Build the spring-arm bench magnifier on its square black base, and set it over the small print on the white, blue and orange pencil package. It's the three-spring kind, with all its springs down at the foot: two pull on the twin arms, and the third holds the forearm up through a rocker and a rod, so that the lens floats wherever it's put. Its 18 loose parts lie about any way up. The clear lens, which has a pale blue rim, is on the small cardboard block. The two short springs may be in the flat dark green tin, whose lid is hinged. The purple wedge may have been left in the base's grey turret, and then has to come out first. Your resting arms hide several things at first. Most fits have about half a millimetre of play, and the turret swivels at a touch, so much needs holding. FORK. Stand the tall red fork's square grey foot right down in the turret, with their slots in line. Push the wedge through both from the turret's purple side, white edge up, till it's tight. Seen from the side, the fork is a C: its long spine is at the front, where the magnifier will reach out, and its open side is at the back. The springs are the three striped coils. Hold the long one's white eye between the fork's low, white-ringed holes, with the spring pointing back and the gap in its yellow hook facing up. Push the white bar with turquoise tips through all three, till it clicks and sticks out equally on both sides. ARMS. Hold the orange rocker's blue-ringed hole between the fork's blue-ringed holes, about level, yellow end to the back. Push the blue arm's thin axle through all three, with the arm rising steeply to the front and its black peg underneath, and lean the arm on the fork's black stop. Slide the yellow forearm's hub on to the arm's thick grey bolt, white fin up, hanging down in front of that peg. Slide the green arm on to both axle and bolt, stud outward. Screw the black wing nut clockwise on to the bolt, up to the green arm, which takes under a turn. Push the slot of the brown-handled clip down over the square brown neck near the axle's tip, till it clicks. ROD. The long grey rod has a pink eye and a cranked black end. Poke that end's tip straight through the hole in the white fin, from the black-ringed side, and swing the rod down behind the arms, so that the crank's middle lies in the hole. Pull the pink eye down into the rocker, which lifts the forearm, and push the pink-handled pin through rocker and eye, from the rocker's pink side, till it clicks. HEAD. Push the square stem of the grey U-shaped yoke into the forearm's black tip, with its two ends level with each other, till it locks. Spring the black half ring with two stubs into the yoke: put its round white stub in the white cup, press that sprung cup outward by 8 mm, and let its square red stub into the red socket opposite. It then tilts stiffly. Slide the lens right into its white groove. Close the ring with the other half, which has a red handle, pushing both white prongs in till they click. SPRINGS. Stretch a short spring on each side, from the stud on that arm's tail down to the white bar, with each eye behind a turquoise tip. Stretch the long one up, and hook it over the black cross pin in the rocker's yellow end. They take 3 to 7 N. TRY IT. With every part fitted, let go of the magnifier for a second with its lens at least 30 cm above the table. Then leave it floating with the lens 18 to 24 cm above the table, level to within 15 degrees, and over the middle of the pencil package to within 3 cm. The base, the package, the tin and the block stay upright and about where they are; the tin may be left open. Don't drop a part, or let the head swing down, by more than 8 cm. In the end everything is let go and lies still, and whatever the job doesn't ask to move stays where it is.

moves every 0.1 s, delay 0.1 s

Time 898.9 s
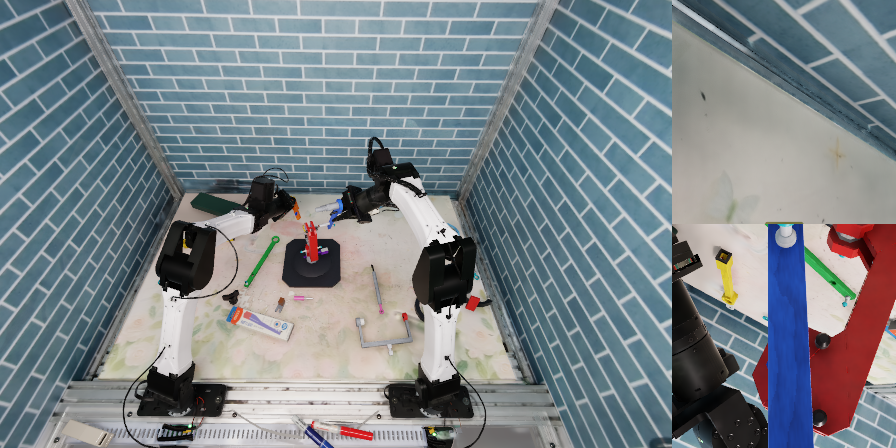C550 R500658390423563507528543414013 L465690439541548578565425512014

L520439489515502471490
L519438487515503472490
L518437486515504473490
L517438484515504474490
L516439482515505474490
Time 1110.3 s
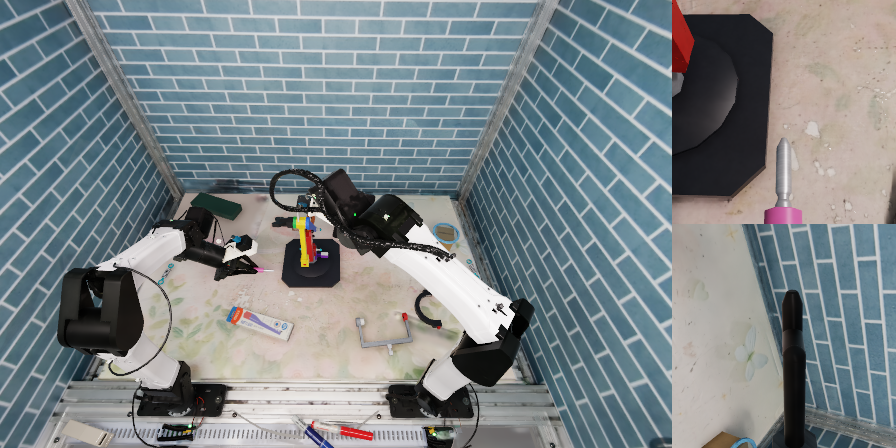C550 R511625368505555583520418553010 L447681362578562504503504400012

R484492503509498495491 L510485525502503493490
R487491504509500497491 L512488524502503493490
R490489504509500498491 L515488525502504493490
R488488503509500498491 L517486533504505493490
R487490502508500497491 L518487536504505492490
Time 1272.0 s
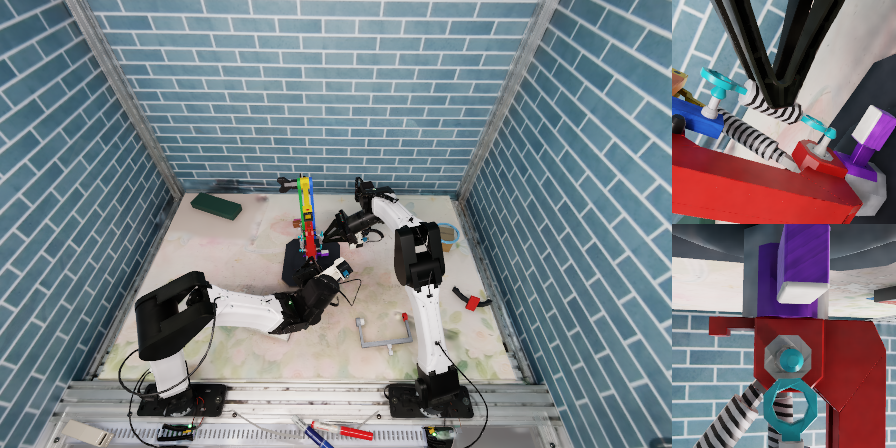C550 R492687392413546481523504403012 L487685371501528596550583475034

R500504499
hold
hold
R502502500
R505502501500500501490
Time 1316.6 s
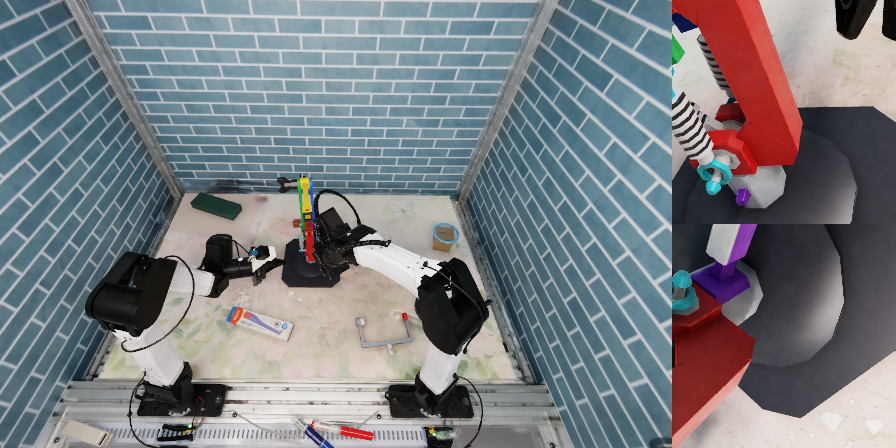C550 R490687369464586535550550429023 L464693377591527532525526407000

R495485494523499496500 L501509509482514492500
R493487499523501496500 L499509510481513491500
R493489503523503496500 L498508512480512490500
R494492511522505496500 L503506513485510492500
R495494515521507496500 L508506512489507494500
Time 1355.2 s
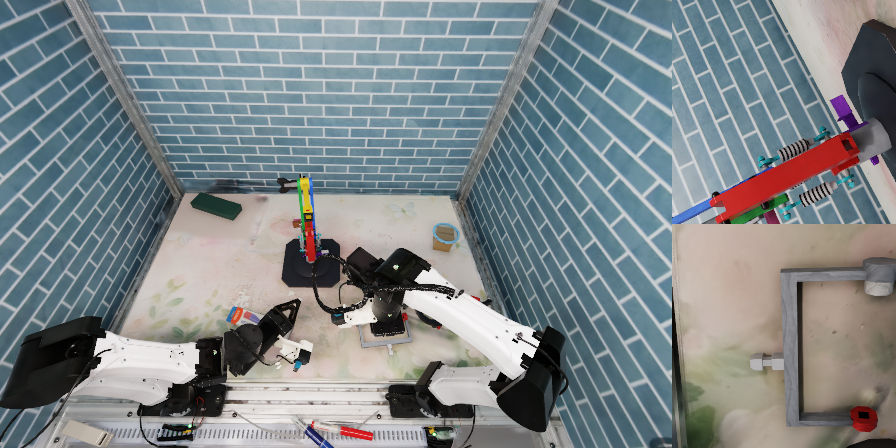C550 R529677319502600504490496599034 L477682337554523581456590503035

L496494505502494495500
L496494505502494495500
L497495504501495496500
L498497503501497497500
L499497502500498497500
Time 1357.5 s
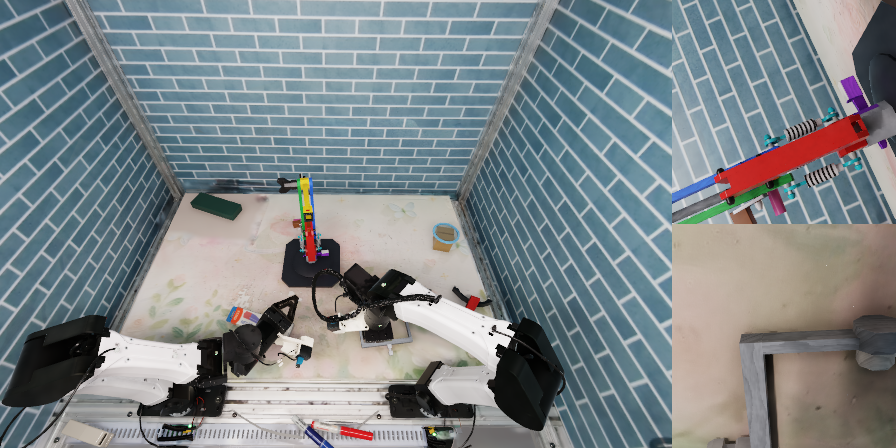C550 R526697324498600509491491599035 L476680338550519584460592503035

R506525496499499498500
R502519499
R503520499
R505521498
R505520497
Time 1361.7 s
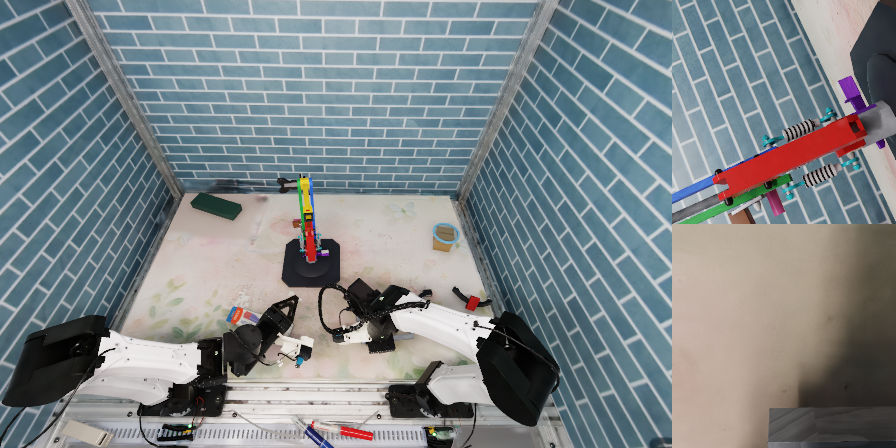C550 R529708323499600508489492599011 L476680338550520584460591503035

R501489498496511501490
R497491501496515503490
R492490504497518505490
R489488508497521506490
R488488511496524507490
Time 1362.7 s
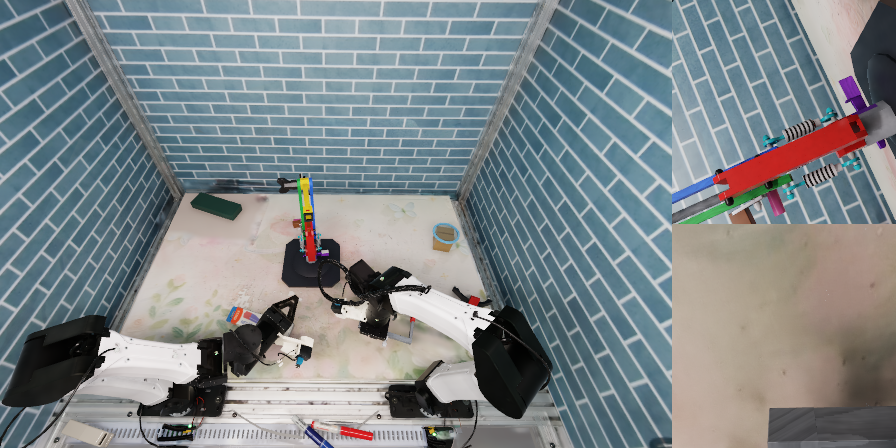C550 R526702328495600502531499595011 L476680338550520584460591503035

R488486515495527508490
R488486516495528509490
R488486516495527509490
R488487517495527508490
R488486518495527508490
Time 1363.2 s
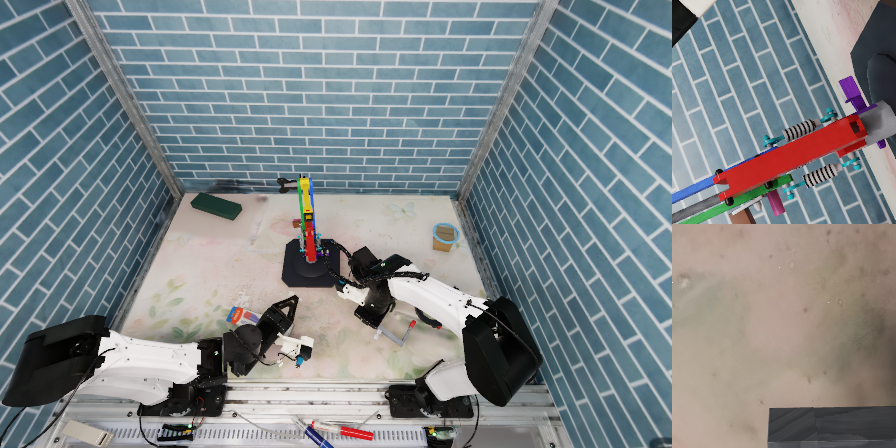C550 R524700333489599500560507580011 L476680338550520584460591503035

R488486518495527508490
R489486518495527509490
R489486519494527509490
R489487519494527509490
R489486520494527508490
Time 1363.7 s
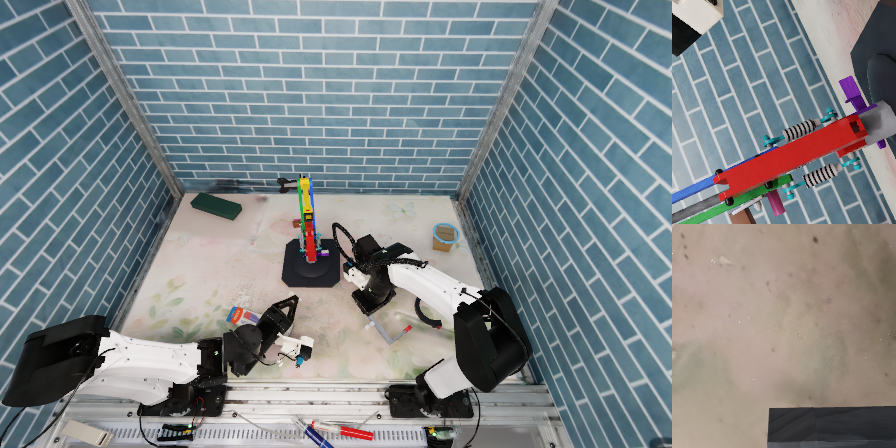C550 R523698340482598498581515556011 L476680338550520584460591503035

R490486520494527508490
R491485521494527509490
R492486521494527509490
R492486521494527509490
R492486522494526509490
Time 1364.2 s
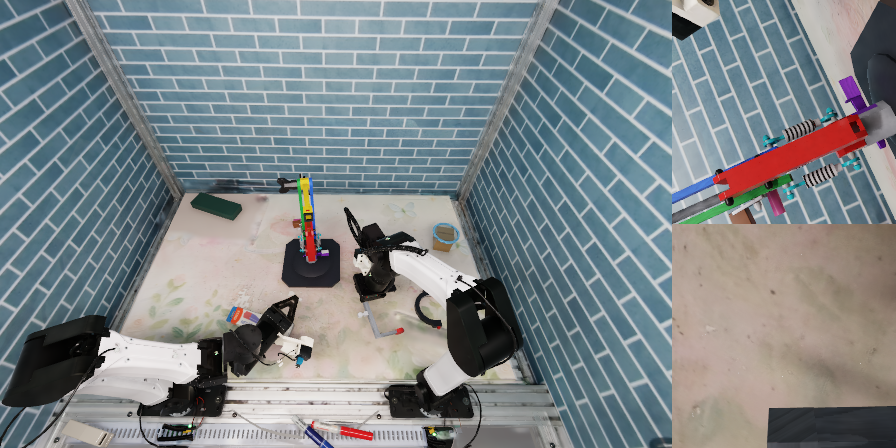C550 R522696347476597498594524526011 L476680338550520584460591503035

R492486523493526509490
R493486523493526509490
R494486523493526509490
R495485522493526509490
R495485523493526509490
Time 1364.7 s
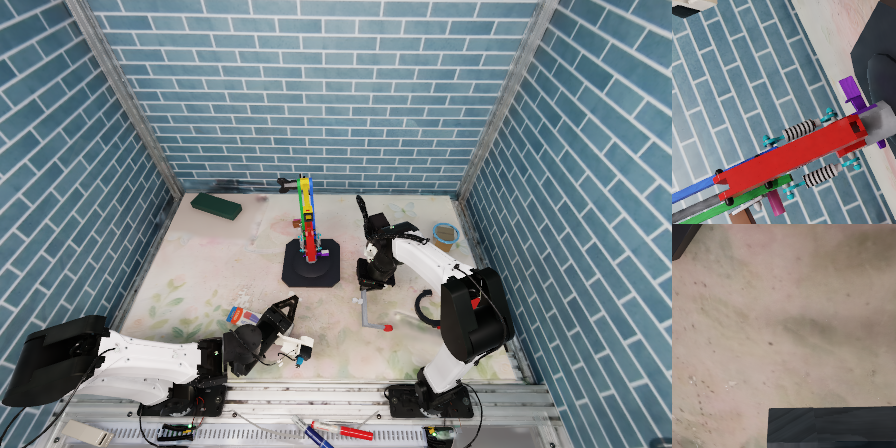C550 R522694354469595499595530494011 L476680338550520584460591503035

R496485524493526510490
R497486524494523509490
R499487525495520508490
R498488519498513507490 L515498500500499499500
R496489512499508505490 L529495500500497498500
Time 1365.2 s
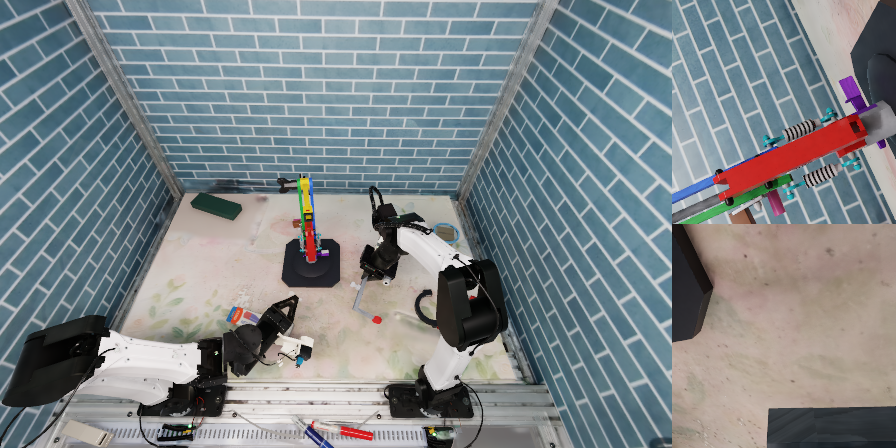C550 R523693362464593501587534465011 L476680338550520584460591503035

R494490506500504504490 L539493500500496497500
R493490506501502504490 L539493499500496495500
R494490506501502504490 L537496498500495494500
R494490506501501504490 L534500496500496495500
R495492505501501503490 L525501497500496496500
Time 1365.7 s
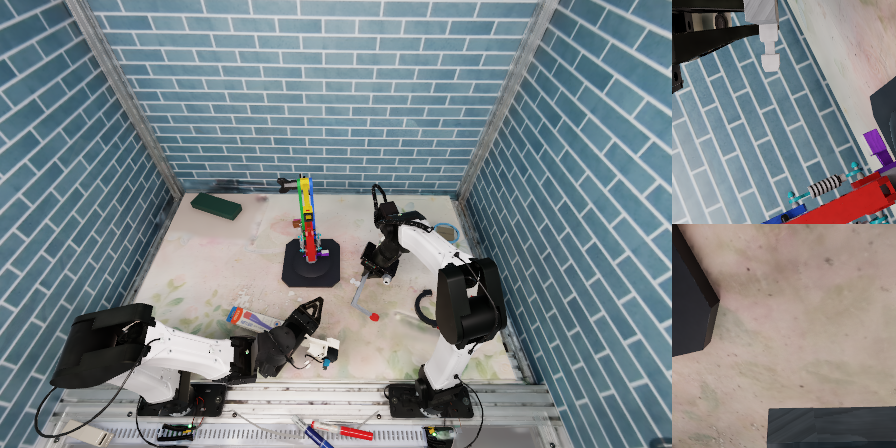C550 R523691364462592502585536461011 L495681336551521584458591503035

R497495503 L518501497500497496500
L515502497500497496500
L515504495500498497500
L513505495
L510503496
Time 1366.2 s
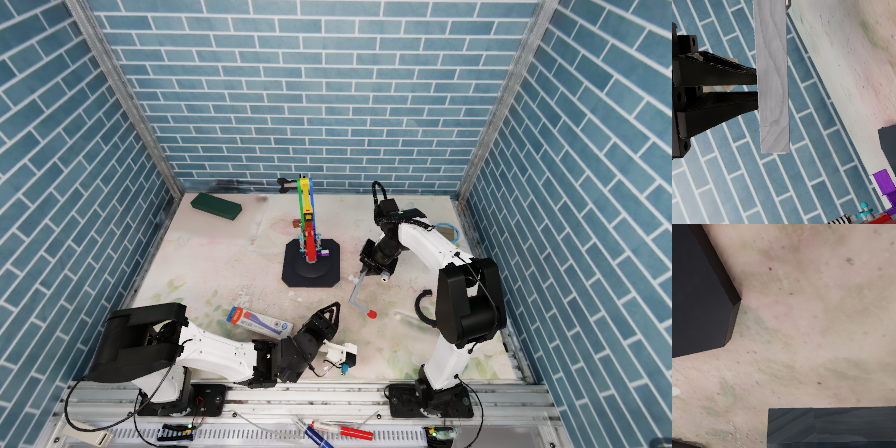C550 R522690364460592502584537460011 L503682335551521584458591503035

L507502498500498497500
L506501498
L506502498
L507502497500499498500
L506503497
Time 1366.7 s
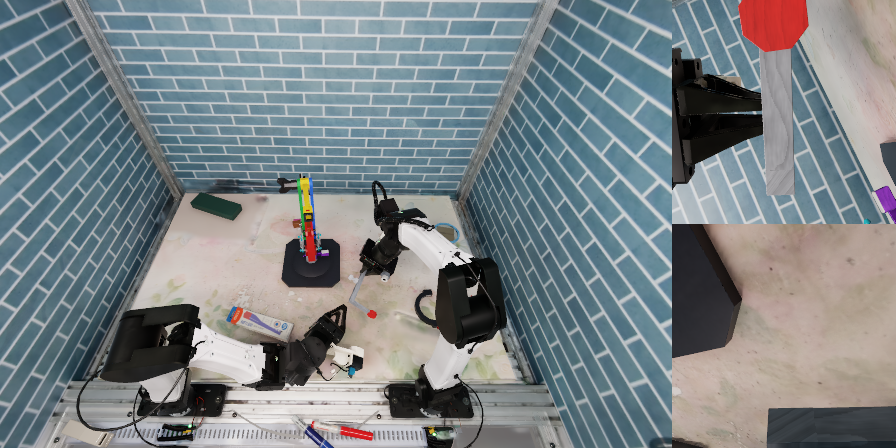C550 R522690364460592502584538460011 L507684333551521583458591503035

L503502498
hold
L499500500500498498500
L499500500500498498500
L499500500500498498500
hold
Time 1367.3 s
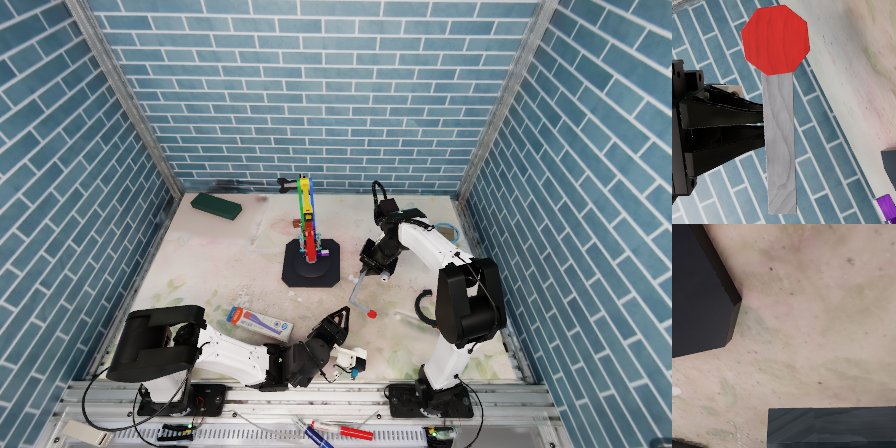C550 R522690364460592502584538460011 L508684333551520583458591503035

hold
hold
hold
hold
hold
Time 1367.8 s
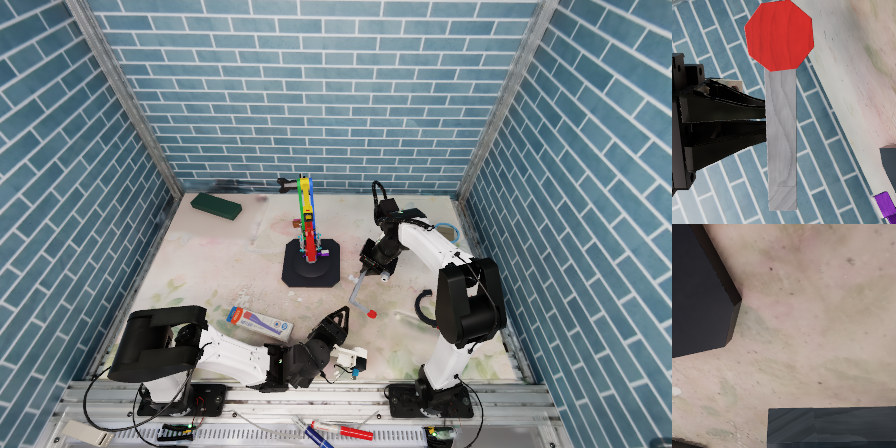C550 R522690364460592502584538460011 L508684333550520584460592503035

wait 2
L505501506500501500500
L511501512501503499500
L513502517
L512502519
L509500516501502500500
L508499513
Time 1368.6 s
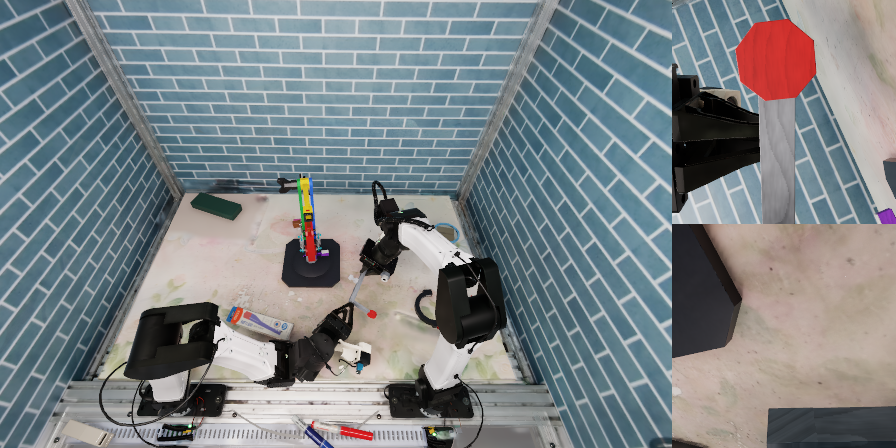C550 R522690364460592502584538460011 L511686337551519584461592503035

L507500511
L506501511
L505501508
L504500508
L504500509501501501500
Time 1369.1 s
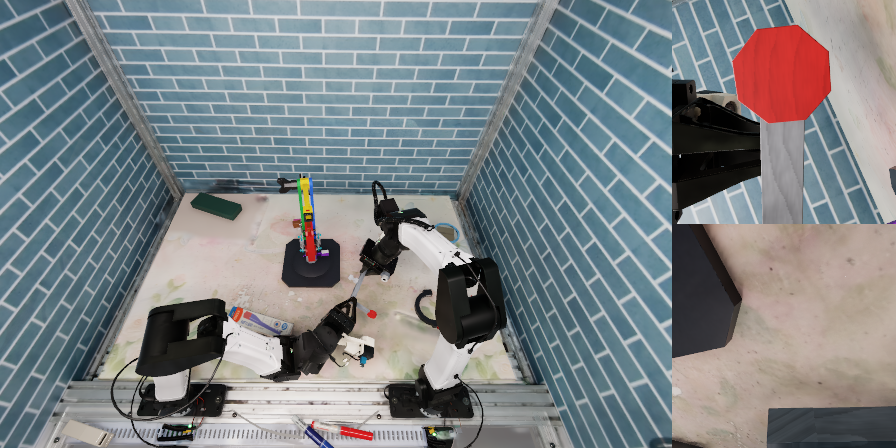C550 R522690364460592502584538460011 L513686340551518584462592503035

L504501511
L503501510
L502501507
L501499504
L501499503
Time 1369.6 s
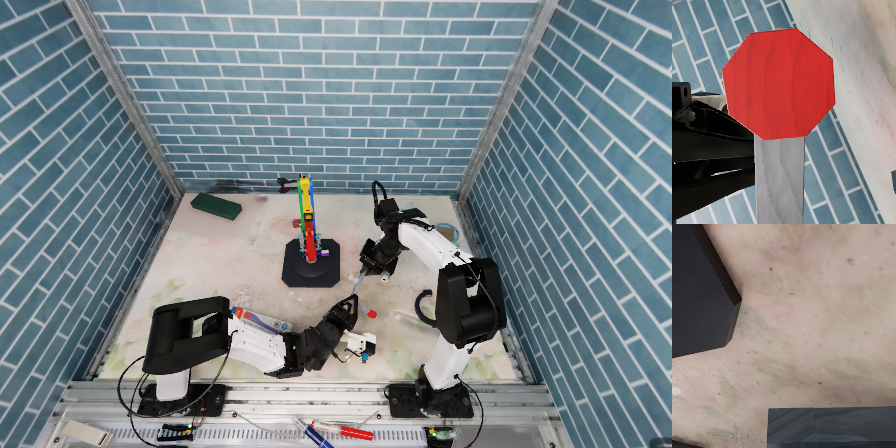C550 R522690364460592502584538460011 L514686342551518584462592503035

L501499503
L501499503
L501499503
L501499502
hold
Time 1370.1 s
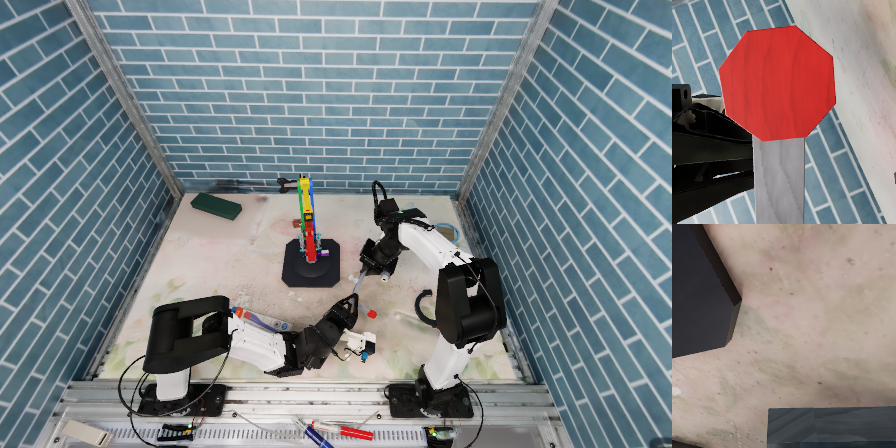C550 R522690364460592502584538460011 L514686343551518584461592504035

hold
hold
hold
L499500500500499500465
L499500500500499500465
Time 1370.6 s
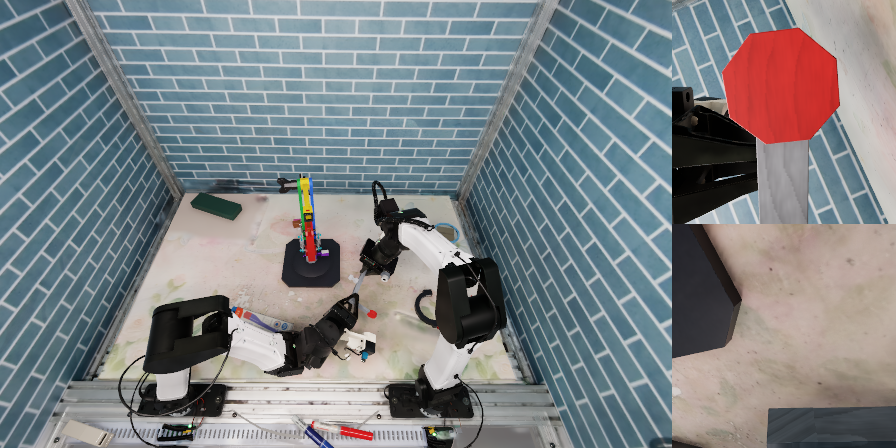C550 R522690364460592502584537460011 L514686343552518583461592504025

L500500500500499500485
L500500500500500500489
L500500500500500500489
L500500500500500500489
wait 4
R499500499500500500514
R500500500500500500514
R500500499500500500512
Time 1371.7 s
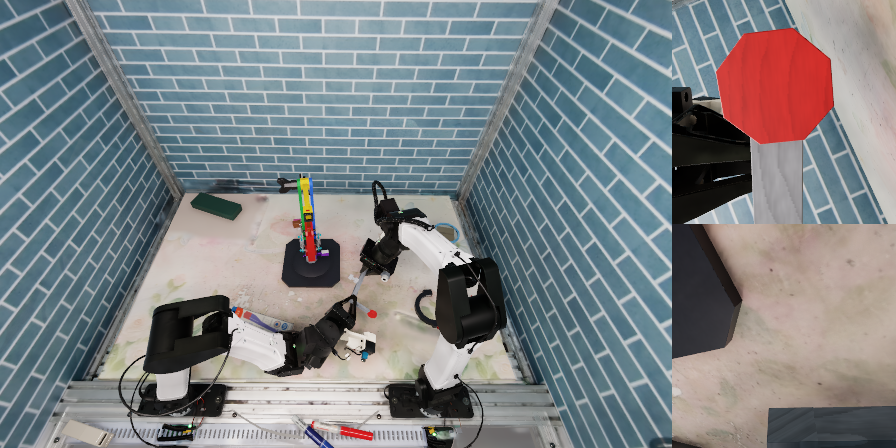C550 R522690364460592502584538460017 L514686343552518584461592504011

R500500500
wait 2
R504491499
R508482499
R511474499
R513469498
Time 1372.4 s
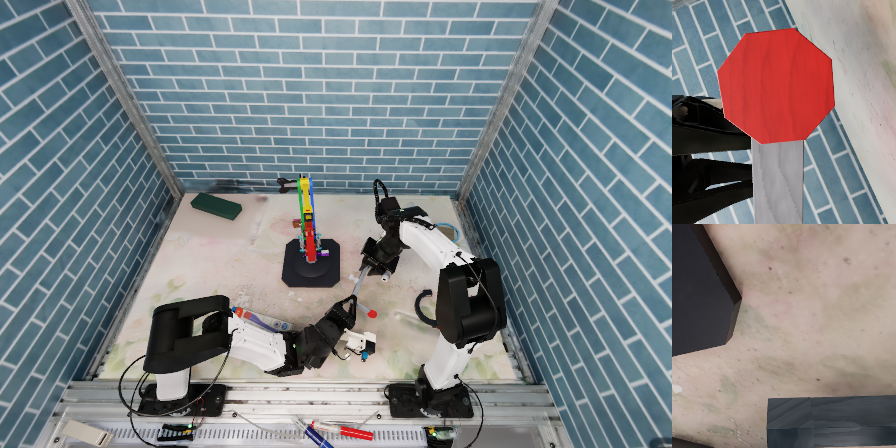C550 R523688365460592503584537460023 L514686343552518584461592504011

R524481496500503495514
R535494495499506490514
R540502494498508488508
R544505494498510487500
R546506493498511487500
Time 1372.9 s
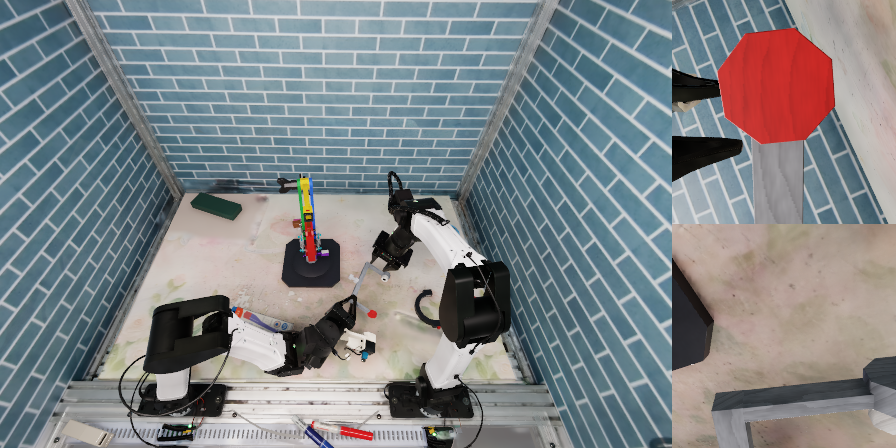C550 R534684367468595505583531454037 L514686343552518584461592504011

R538506491498509489500
R539506490498509488500
R541507489498509488500
R537506489498508489500
R539507488498507488500
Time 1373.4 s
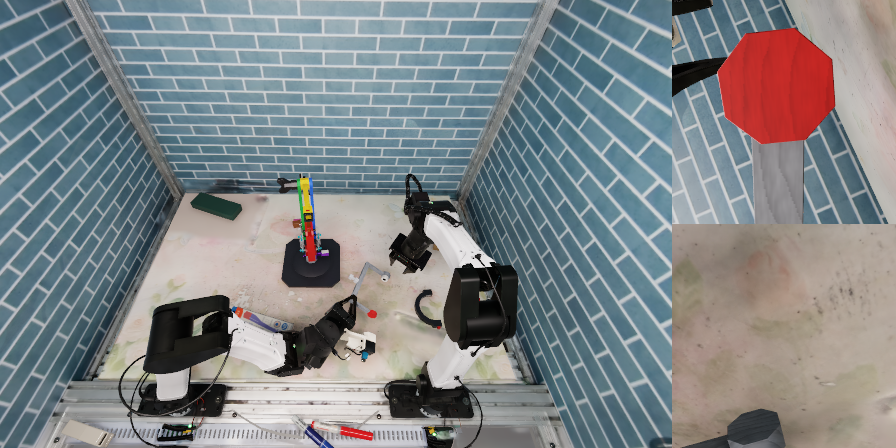C550 R549687366482598506580518443037 L514686343552518584461592504011

R536508487498505488500
R535509486498504488500
R527506489499503491500
R521505489499502493500
R516505488499501495500
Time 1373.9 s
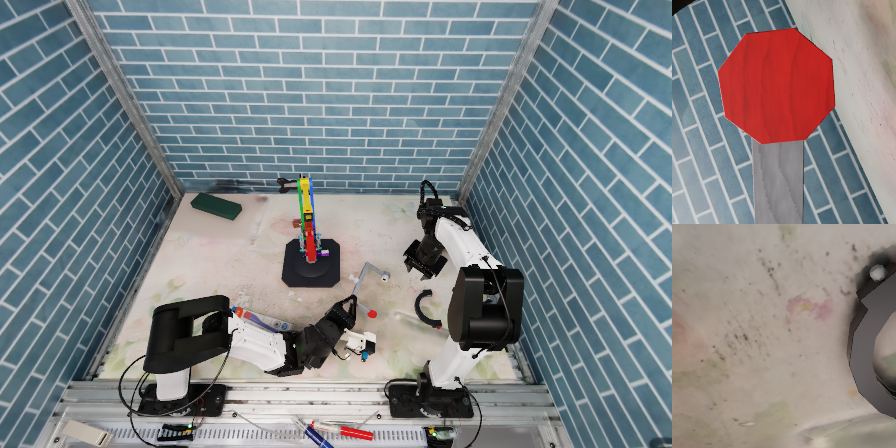C550 R561690363493600503577507437037 L514686343552518584461592504012

R514506486498502496500
R512506487498502496500
R510504489499501497500
R509503489499501497500
R509503489499501497500
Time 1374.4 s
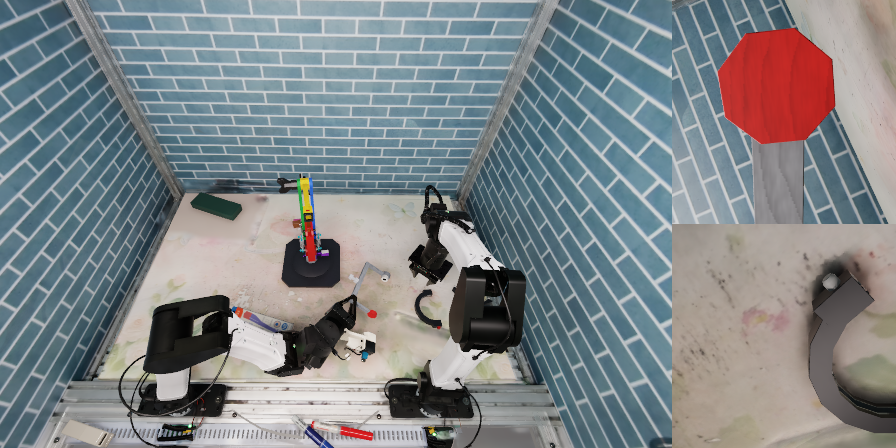C550 R565693360497600501576503435037 L514686343552518584461592504012

R509503489499501497500
R508503489
R506502491
R504500493
R503499494
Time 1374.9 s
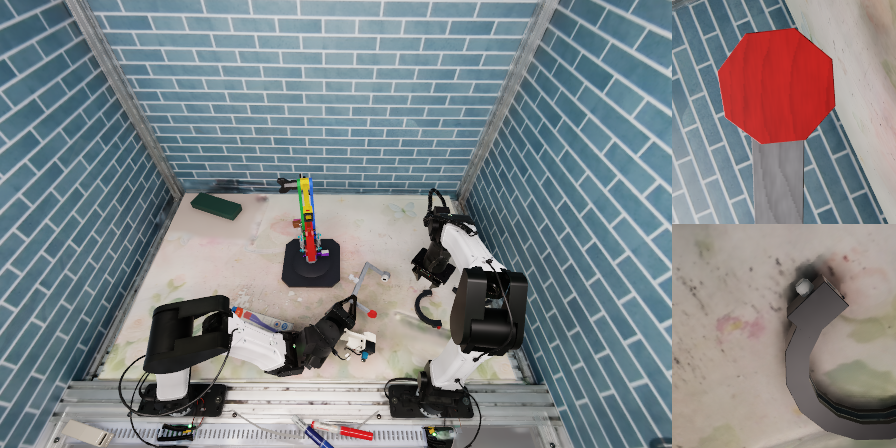C550 R567694358499600500575501434037 L514686343552518584461592504012

R503499494
R502500494
R502500494
R502499495
R502499497
R501500498
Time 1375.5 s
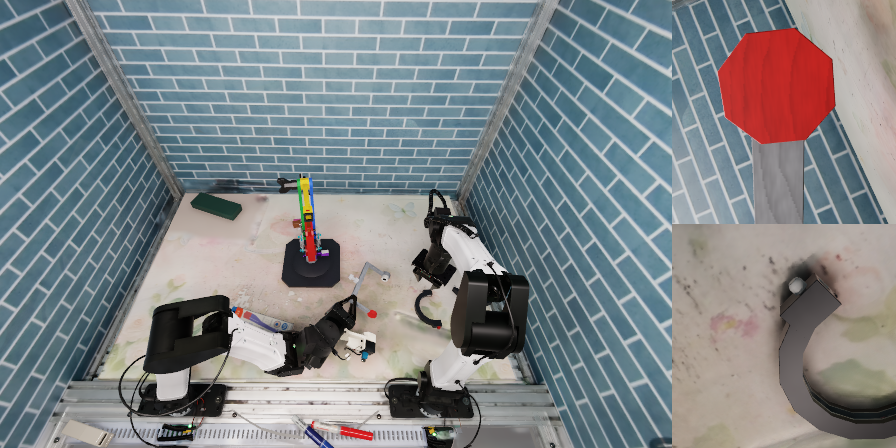C550 R567694357500600501576501434037 L514686343552518584461592504012

R500501498
hold
hold
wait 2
R500514504501500500500
R500529508503501500500
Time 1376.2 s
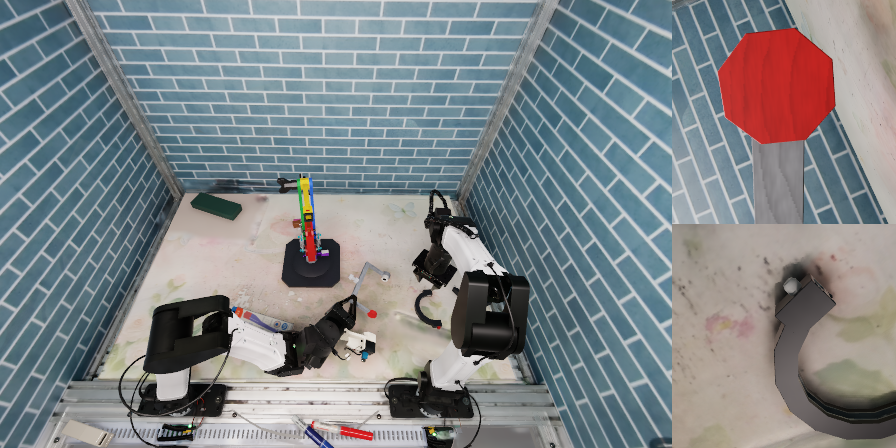C550 R568694357500600500575500434037 L514686343552518584461592504012

R500530509503501500500
R500526510503500500500
R500521511
R500521508
R500522505
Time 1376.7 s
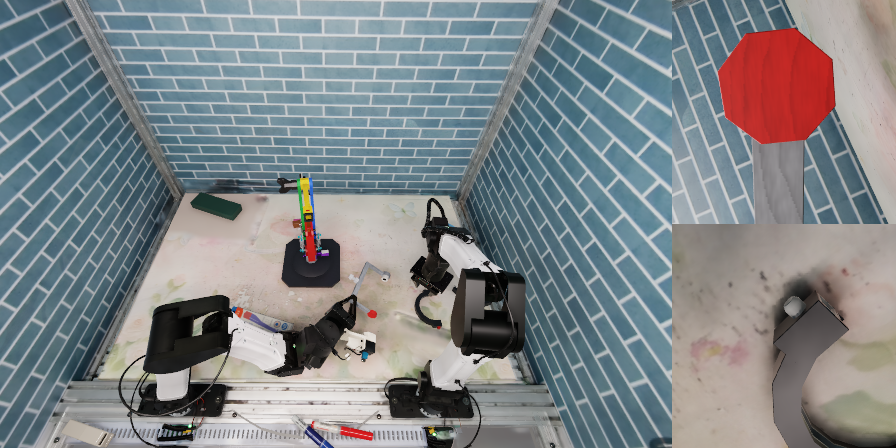C550 R568702357500600502575501434037 L514686343552518584461592504012

R500521505
R500520505
R500520505
R500520505
R500520504
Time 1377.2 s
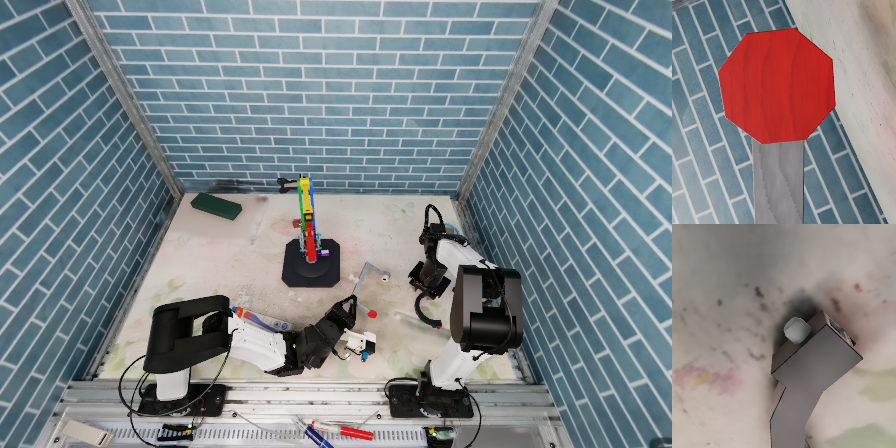C550 R568708357500600503575502434037 L514686343552518584461592504012

R500519504
R500516504
R499515503
R499514501498501500500
R499515498497501500500
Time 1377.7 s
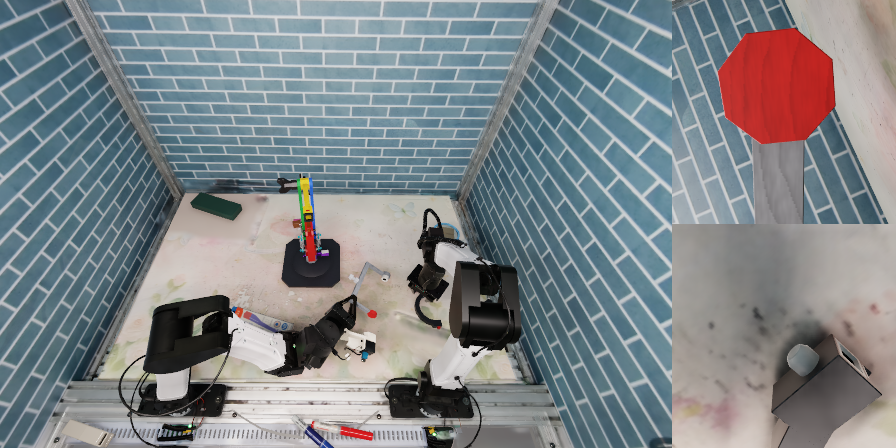C550 R568713357500600503575502434037 L514686343552518584461592504012

R500514498497501500500
R500512498
R500509500
R499507501
R499507500
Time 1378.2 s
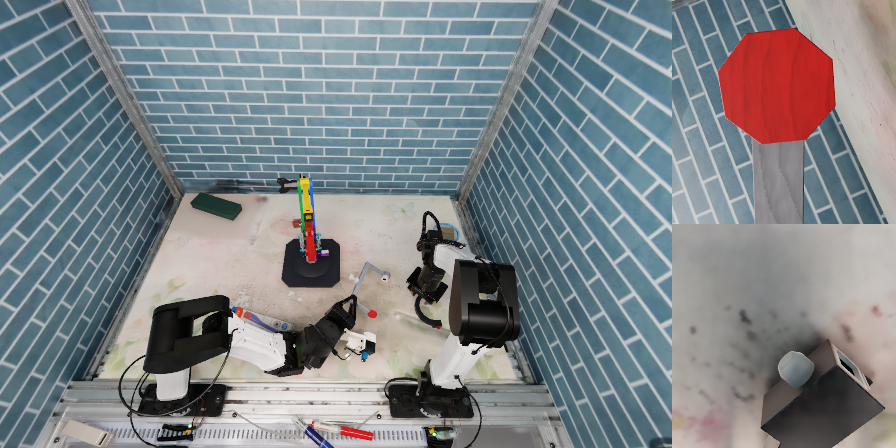C550 R568715356500600502575501434037 L514686343552518584461592504012

R500507500
R500506500
R500504500
hold
hold
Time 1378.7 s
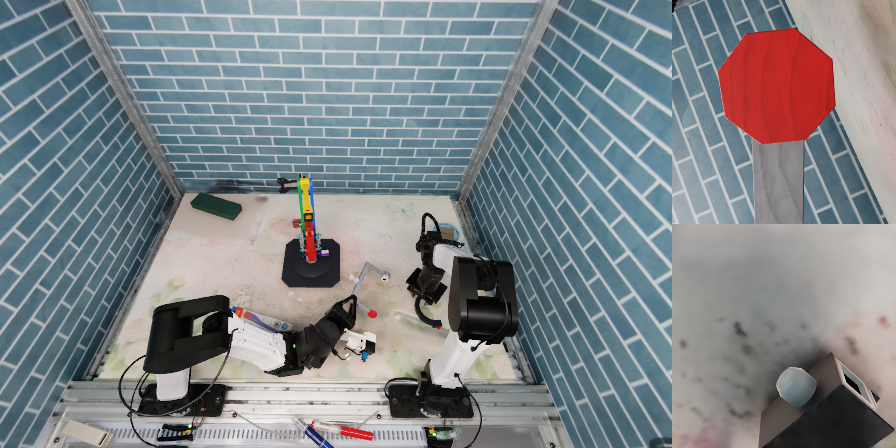C550 R568716356500600500575500434037 L514686343552518584461592504012

hold
hold
R500500499499500500468
R500500499499500500468
R500500500500500500485
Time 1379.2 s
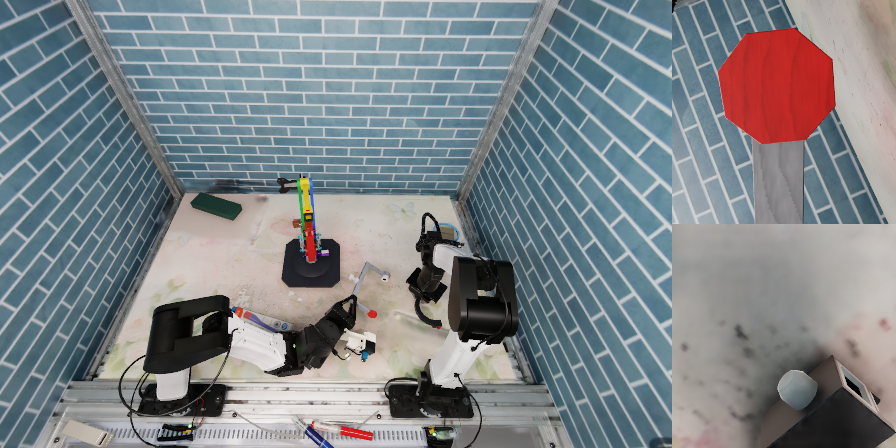C550 R568716357500600501575500434017 L514686343552518584461592504012

R500500501500500500493
R500500501500500500493
R500500500500500500493
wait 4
R500490501
R500480500
R500465501
R500452502
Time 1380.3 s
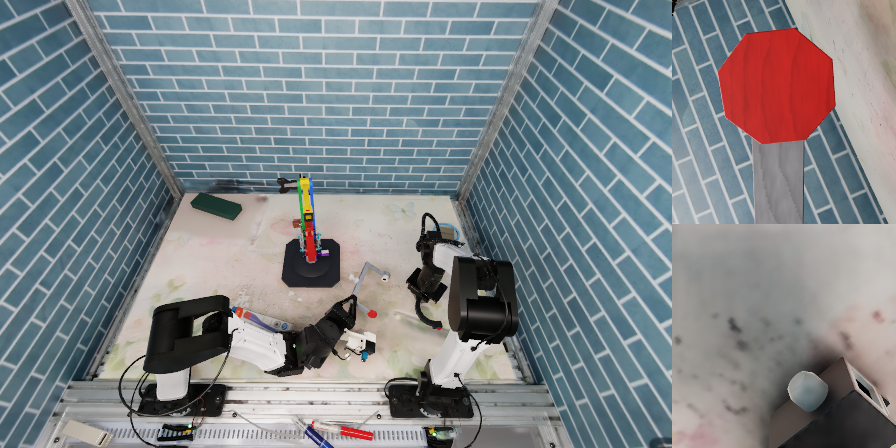C550 R568715356500600499575499434014 L514686343552518584461592504012

R492452496499503503490
R483459487495507506490
R475469478489510509490
R469474474487511510490
R463466478488512511490
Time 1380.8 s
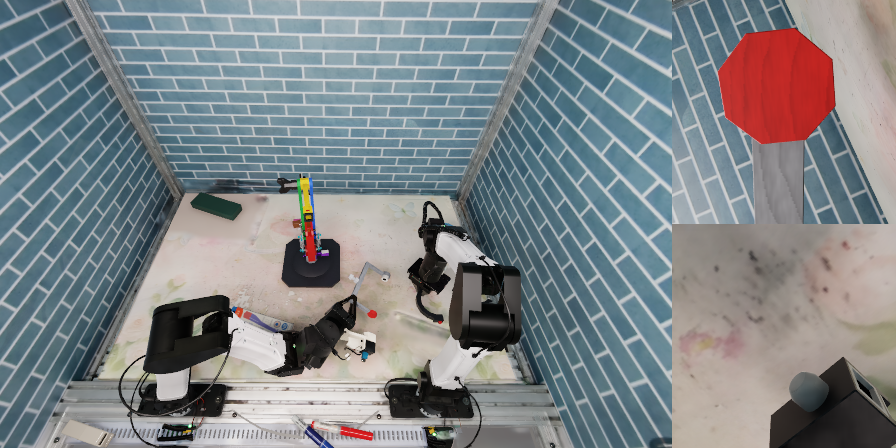C550 R565703355497600495571498429014 L514686343552518584461592504012

R458459482489513512490
R456456488491513512490
R455458491492513513490
R458466492491514513490
R459473494490514514490
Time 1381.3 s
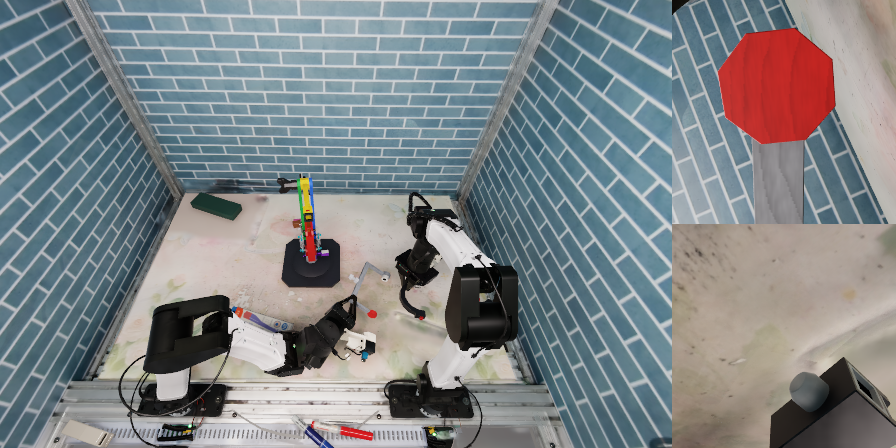C550 R551691354485598488561500421014 L514686343552518584461592504012

R462481498489514513490
R462485500489514513490
R466488502490512512490
R469488502491510511490
R473489501493509510490
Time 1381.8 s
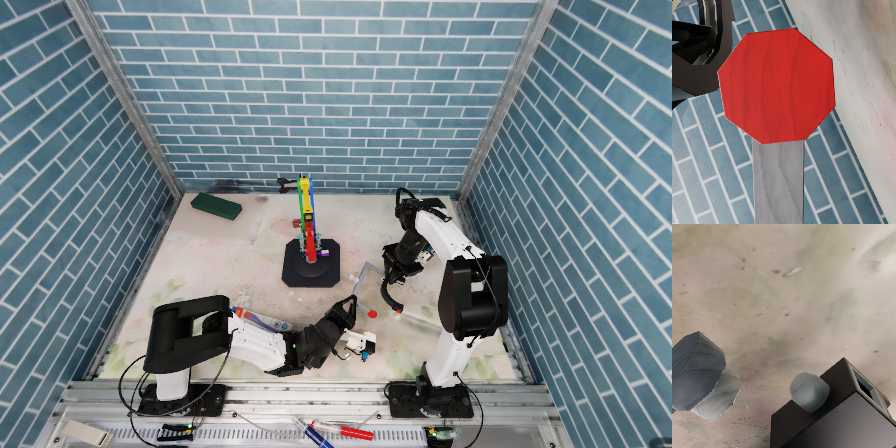C550 R538687356470594482548498412014 L514686343552518584461592504012

R476490501494508509490
R478492500495506508490
R479494501496505507490
R481497501498503506490
R483499501499502505490
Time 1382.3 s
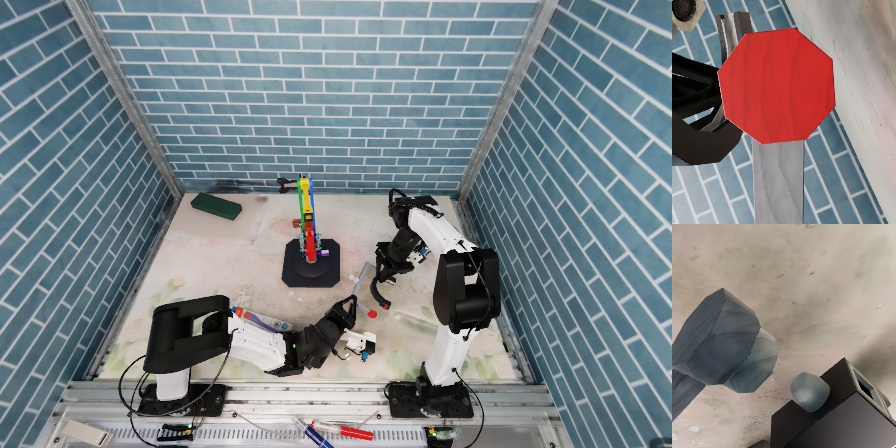C550 R532687357464591479541495409014 L514686343552518584461592504012

R486501500500501505490
R488503498500501504490
R490504496499501504490
R491504494498500504490
R491503493497500504490
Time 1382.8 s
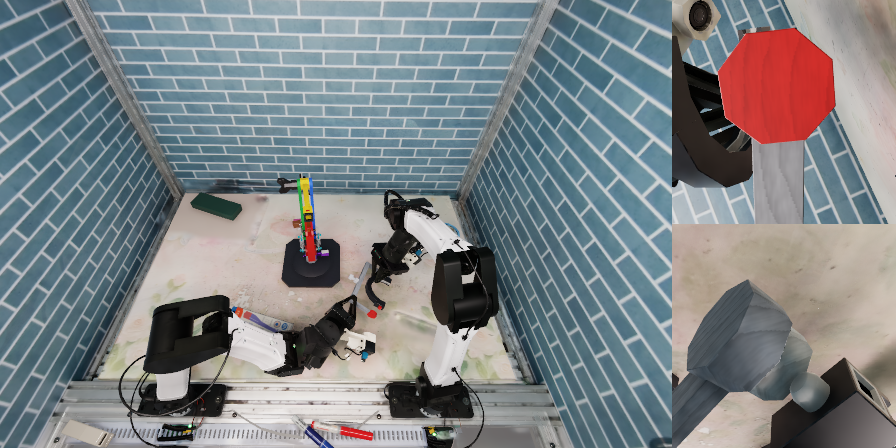C550 R530689358463591480540497409014 L514686343552519584460592504012

R491504492497499504490
R491503492497499503490 L500498500
R491502492497499503490 L501497500
R492500492497499503490 L501496500
R492500492497499503490 L501496500
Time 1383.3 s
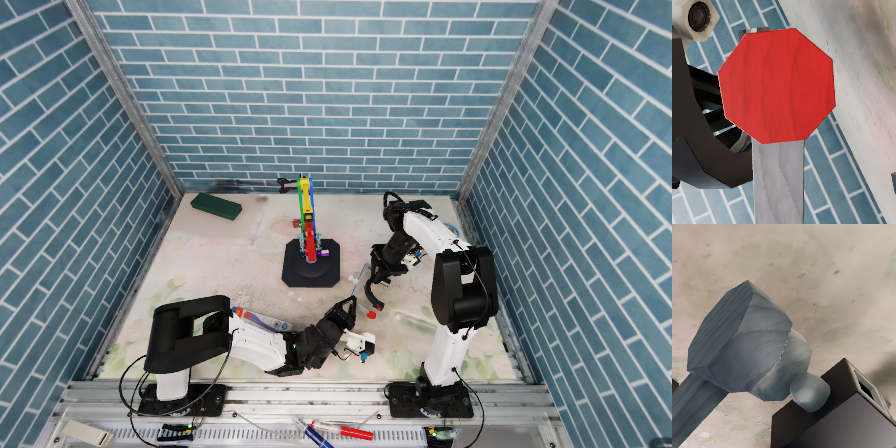C550 R530691358463591481540497408014 L514687343551520584459591504012

R492500491496499503490 L501496500
R492500491496499503490 L501496500
R493499492497499503490 L501496500
R494499493497500503490 L501495500
R498498497
R501497500 L499503499
